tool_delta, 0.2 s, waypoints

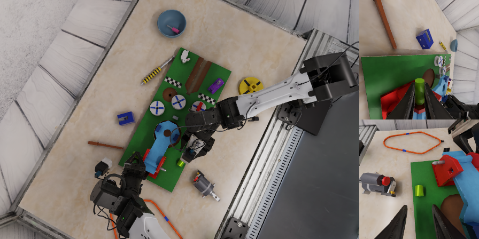R 32 774 -15, -43 64 -63, -82 0 57, 48. L -148 758 -30, 1 67 75, 33 -71 63, 15. Camera 845, 0 99 13, 100 0 0

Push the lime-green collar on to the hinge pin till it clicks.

R501501518502501497499 L500500500500500500485
